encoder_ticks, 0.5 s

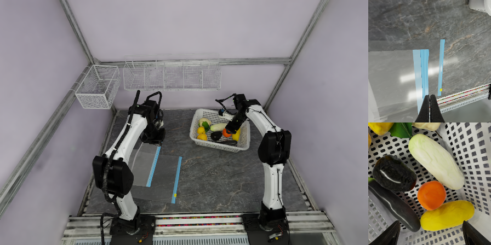R joints 7 130 121 -69 -4 -46, 489 -230 111, 21 11 -97, 79 -60 10, 83. L joints -14 101 101 -86 12 -7, 316 188 207, 2 -22 -97, -15 -97 22, 3. Camera -116 78 886, 64 -2 -77, -2 -100 0
2126,3529,3430,1265,2001,1525,83,1887,3199,3203,1075,2187,1973,3

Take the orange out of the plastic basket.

2126,3529,3430,1266,2001,1525,84,1933,3166,3238,1013,2228,2085,0
